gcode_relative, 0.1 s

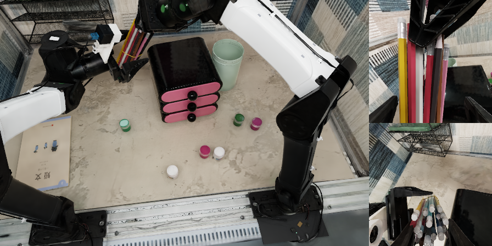R 382 32 344, 54 56 -63, 42 -83 -37, 44. L 383 73 272, 43 -90 -2, -86 -40 -31, 87. Camera -123 0 714, 51 -6 -86, -12 -99 0

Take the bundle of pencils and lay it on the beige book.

T1 G91 G1 X1.3 Y0.2 Z-0.3 A-0.3 B0.0 C0.0 S0.3
T2 G91 G1 X0.0 Y-1.1 Z0.0 A0.0 B0.0 C0.0 S70.2
